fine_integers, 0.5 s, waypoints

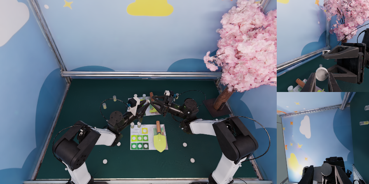R 372 -23 234, 38 92 10, -10 15 -98, 37. L 355 16 234, 64 -75 18, -76 -65 0, 22. Camera -129 64 895, 65 -1 -76, 0 -100 1
37231,-2265,23426,-14178,3978,-1923,3666,35470,1561,23443,15307,-7018,18256,2189

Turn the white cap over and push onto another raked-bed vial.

37246,-1552,23487,-14257,4087,-1918,3794,35497,1574,23729,15209,-6988,18348,860
